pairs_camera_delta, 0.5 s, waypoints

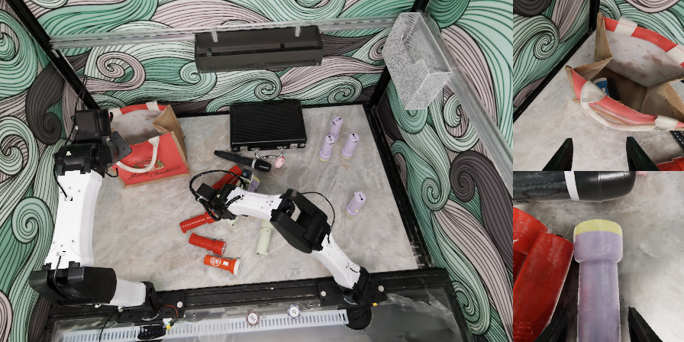R -42 95 1048, 27 -10 96, 91 35 -22, 53. L -404 -57 825, -31 -12 94, 78 -60 18, 46. Camera 979, -2 -50 -87

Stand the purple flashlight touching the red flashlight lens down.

R: position x=+1 y=+9 z=+6 rotation rx=-1.5 ry=-0.6 rz=+0.1 grip=-1 | L: position x=+0 y=+1 z=+0 rotation rx=+0.3 ry=+0.1 rz=+0.2 grip=-1
